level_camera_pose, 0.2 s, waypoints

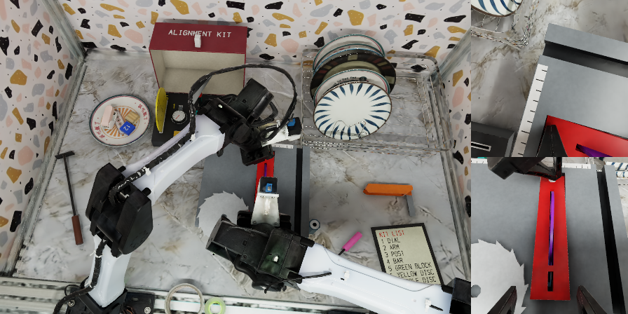R 66 722 204, 5 75 66, 100 1 -9, 57. L 89 753 374, 50 86 9, 17 1 -99, 0. Camera 887, 1 90 43, 100 -1 0
R517681301505575566600501491057 L522688344550586509517501401000

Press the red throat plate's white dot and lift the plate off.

R517684303507575566599499490058
